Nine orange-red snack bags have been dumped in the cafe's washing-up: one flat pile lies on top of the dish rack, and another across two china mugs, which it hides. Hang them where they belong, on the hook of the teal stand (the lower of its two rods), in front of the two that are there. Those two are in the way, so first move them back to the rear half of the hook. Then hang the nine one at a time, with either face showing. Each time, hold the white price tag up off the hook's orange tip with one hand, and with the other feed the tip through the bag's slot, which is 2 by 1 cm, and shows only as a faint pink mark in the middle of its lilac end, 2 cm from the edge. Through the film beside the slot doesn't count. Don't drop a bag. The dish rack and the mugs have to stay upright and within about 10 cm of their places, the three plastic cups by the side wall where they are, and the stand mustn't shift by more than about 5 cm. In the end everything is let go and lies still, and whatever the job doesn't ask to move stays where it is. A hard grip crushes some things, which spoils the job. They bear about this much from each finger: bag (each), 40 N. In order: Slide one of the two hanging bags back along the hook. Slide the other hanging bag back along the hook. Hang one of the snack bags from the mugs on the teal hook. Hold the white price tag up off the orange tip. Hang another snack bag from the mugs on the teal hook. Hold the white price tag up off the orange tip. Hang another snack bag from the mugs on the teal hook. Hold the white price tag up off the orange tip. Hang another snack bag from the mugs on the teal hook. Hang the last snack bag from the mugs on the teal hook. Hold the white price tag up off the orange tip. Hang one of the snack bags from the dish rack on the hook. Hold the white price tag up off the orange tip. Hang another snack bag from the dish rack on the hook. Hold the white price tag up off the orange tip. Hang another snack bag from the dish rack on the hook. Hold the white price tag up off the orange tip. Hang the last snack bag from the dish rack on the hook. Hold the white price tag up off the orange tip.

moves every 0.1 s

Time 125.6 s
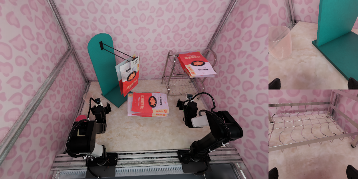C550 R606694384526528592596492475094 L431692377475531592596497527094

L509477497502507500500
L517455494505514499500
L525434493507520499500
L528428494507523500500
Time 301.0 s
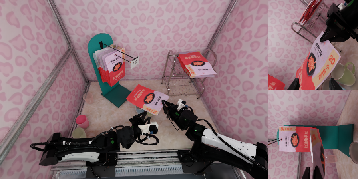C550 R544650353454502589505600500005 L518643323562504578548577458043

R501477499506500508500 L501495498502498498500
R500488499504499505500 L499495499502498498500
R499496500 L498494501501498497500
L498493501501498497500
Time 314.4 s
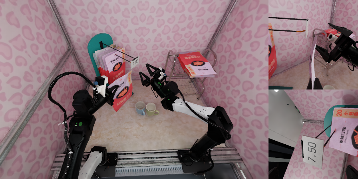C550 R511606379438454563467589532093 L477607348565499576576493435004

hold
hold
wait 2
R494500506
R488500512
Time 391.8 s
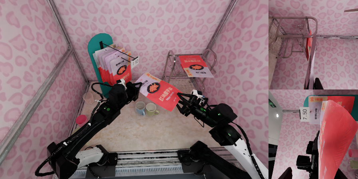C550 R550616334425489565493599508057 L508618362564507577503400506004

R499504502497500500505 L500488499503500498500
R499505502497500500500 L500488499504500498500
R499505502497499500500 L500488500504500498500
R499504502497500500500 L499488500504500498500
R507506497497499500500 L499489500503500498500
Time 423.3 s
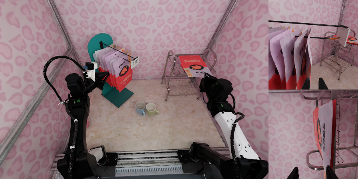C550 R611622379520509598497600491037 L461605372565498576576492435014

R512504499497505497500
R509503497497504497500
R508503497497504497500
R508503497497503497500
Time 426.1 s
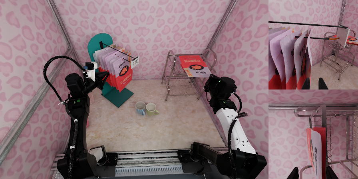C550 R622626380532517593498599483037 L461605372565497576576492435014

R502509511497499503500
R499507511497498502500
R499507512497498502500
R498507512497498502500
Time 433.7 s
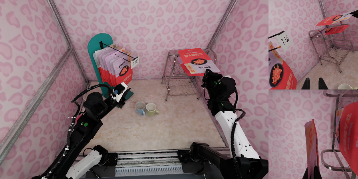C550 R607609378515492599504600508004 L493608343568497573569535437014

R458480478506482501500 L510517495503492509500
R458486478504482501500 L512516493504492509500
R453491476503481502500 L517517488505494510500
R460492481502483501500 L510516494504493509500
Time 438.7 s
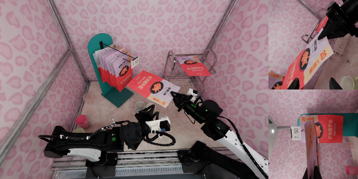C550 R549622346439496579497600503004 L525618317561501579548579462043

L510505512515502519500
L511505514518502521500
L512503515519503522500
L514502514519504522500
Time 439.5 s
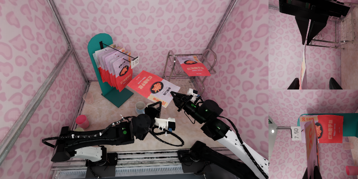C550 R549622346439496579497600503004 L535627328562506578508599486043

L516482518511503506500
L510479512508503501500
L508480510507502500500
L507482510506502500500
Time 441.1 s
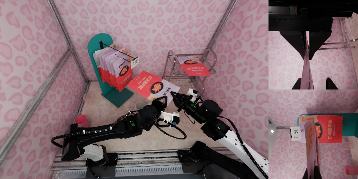C550 R549623346439496579498600503004 L542625337564503577497600499031

L499490502501500498488
L500495500501500499488
L500500500500500500488
L500502500500500500489
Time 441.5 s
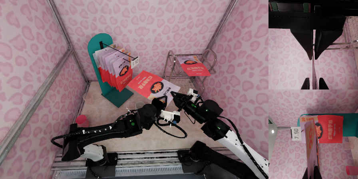C550 R549622346439496579497600503004 L542623337564501577498600500013

L499501500500500500491
R499502500 L499501500500500500494
R499503500 L499502500
R499503500 L499505500
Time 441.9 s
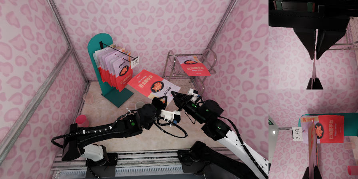C550 R549622346439495579495600503004 L542622337564500577501600500004

R499503500 L499505500
R499503500 L499505500
R499503500 L499505500
R499503501 L499505500
R499503501 L499505500
R500503501 L499505500
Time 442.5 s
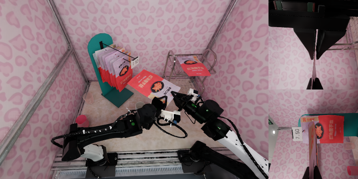C550 R549622346439495579496600503004 L542622337564500577500600500004

R499503501 L499505500
R499502501 L499505500
R499502500 L499504500
L499504500
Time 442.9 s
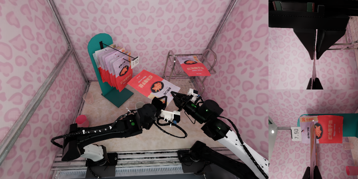C550 R549622346439496579497600503004 L542622337564500576500600500004

L499503500
L499503500
L500503500
L500502500
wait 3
R500499500500500501540
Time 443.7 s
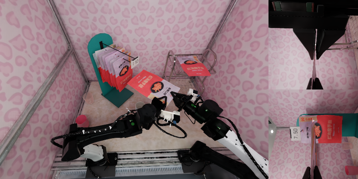C550 R549622346439496579498600503013 L542623337564501577499600499004

R500499500500500501540
R500501500499500501529
R500504501498500500507 L501491499502500497500
R500505501 L501491499502500497500
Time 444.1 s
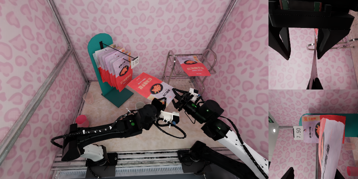C550 R549621346439494579497600506050 L542625337564504577496600498004

R500506501 L501490499502500497500
R499506501 L501491499502501497500
R499506501 L501491500502500497500
R504508494 L500491500502500497500
R510510488 L500491500501500497500
R514512483 L488487493496500491500
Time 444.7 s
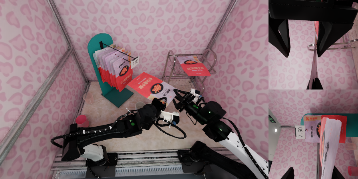C550 R550620344439492579496600507050 L542625337565503576497600499004

R514516482496500498500 L475484486491500486500
R508518488495500497500 L473485486490499486500
R505522492494500496500 L465484483488499484500
R502530496491500495500 L464484482486499482500
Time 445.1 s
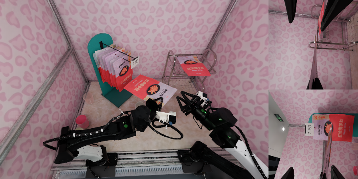C550 R556616337440484578491599514050 L535620333565501576509599491004

R500532499490500494500 L471490484487500485500
R494528505492499495500 L468489485485500483500
R486524512494498497500 L465489485484499481500
R479521519496498498500 L461491486481500479500
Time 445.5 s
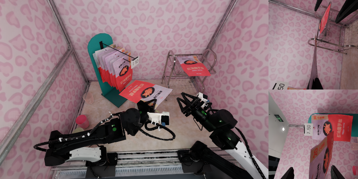C550 R556618337440483578490599514050 L525615328565500576525594478004

R475515523497497500500 L459490488480500478500
R472509525499497501500 L460491496480500477500
R473504524501497503500 L463495501479500478500
R471501525503496504500 L467499507479501478500
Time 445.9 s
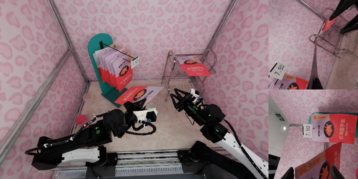C550 R549618345439480577488598516050 L511610326564498577546581464004

R470499525503496504500 L469502512479502478500
R468496527504496505500 L472502514479503477500
R465493527505495505500 L475502514479505477500
R465487527506495506500 L479501512480507477500
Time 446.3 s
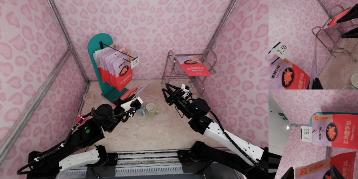C550 R539619355439476575485597519050 L499610334559499581563562454004

R465480526507495507500 L482499511480508477500
R474479516506495506500 L490497504485509480500
R474478516507495506540 L491494502486510479500
R471482519506495505540 L489490502487510478500
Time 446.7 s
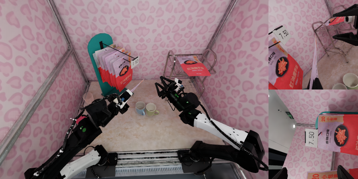C550 R531612363440466572477594526078 L492612339560503580571543445004

R470489520504495504526 L488488502489508479500
R466494522502495502506 L486486503489507478500
R467494521502495502500 L489485502489508478500
R468492521502495502500 L489484502490508479500
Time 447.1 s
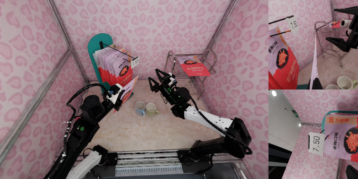C550 R523608371441458569472591532093 L484612344559503580578524442004

R471497519502495501500 L491484501491507481500
R473502516500495500500 L496484499493508483500
R475503514500495500500 L497482498495508484500
R477504512499495499500 L497481498497507486500
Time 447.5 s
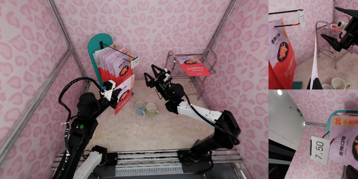C550 R518604376442452565468588536093 L480613347561505579579508439004

R479506511498495498500 L498479497499506487500
R480509509497496498500 L499478496500505489500
R481510509497496497500 L499477497501504490500
R482512509496496497500 L499477497503503491500
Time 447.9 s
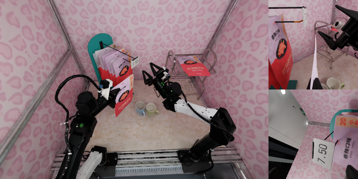C550 R516602378442449563466586538093 L478613348563506578578499437004

R484514508495496496500 L497476498503503491500
R485515506495496496500 L496475498503502490500
R486515505495496495500 L496476499503502491500
R486515506495497495500 L499477498503502492500
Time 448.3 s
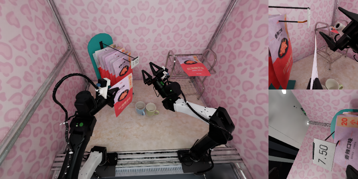C550 R515602378442448563465585538093 L477613349563505578578495437004

R486516506494497495500 L501478496504503493500
R487516506494497495500 L501477495505502494500
R490515505495498496500 L501477496505502495500
R494510503496499497500 L500478496505501495500
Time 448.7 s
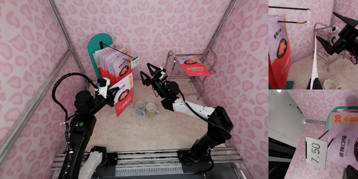C550 R512605379439452563467588534093 L477612349564503577577493436004

R497505502 L500480496505501496500
L500483496504501497500
R501498500 L500489497503500498500
R502497499 L500495499
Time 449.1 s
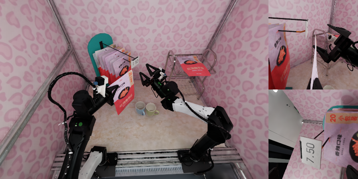C550 R511606380438455564468589532093 L477607348565498576576493435004

R502497499
R502497499 L499503501
R502497499 L500503500
R502497499 L500503500
R502497499 L500503500
R501497499 L499503500
R501498499 L499503501
R501498499 L500503501
R502498499 L500504501
R502498499 L500504501
R501498499 L499503501
R502498499 L500504501
R501498499 L500503501
R501498499 L500503501
R501498500 L500503501
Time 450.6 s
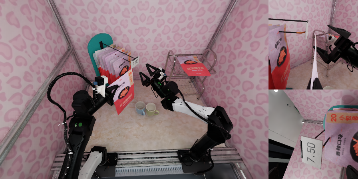C550 R511606379438454564468589532093 L477606348564497576576493436004

L500503501
L501502500
L500502501
R495499506
R488499512501500500500
R482500518501499500500
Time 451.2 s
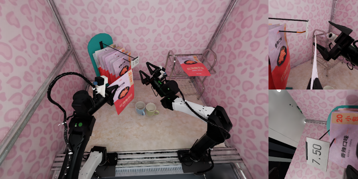C550 R511602380439451562466587535093 L477607348564498577576492436004

R476509523
R474516525498499498500
R474516524
R481502517500499500500
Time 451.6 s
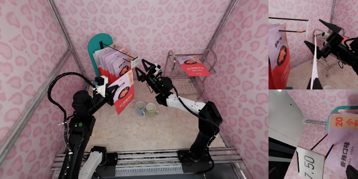C550 R505602386439450562465586536093 L477607348564498577576492436004

R489490510503499502500
R494481504504500503500
R496478503505500504500
R495480504504500503500
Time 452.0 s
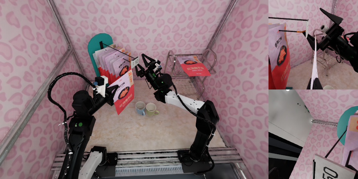C550 R504593387442443558460582541093 L477607348564498577576492436004

R494483505504500503500
R503481496504500503500
R512481487504500503500
R511488488
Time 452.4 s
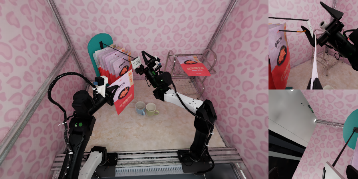C550 R504588386444439556458579544094 L477607348564498577576492436004

R513490485
R512493486
R510499488
R508501490499500499500
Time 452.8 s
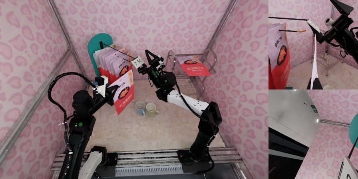C550 R508585382445438555457578545094 L477607348564498577576492436004

R506499492497500497500
R505497493494500495500
R504496494491501492494
R503498494489501491494
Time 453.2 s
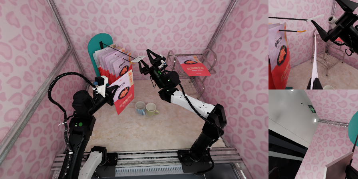C550 R510582380443442558459581541090 L477607348564498577576492436004

R500501498489501490489
R497504502488501488492
R494508506487501487495
R494510506487501487500
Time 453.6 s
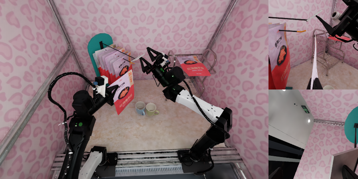C550 R510580378439451562465587534081 L477607348564498577576492436004

R495509505487501487494
R496509504488501487494
R497509503491500489490
R498510502493500492493
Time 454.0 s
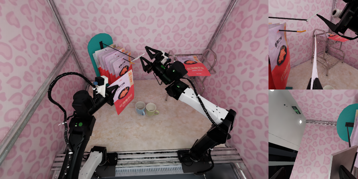C550 R510579379435462566472592527071 L477607348564498577576492436004

R498511502496500494500
R499509502497501495500
R500505501498501496500
R500504501499501497500
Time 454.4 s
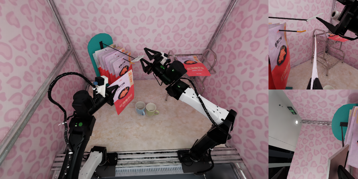C550 R509582380434466567475594524069 L477607348564498577576492436004

hold
R501499499
R502498499
R502497498
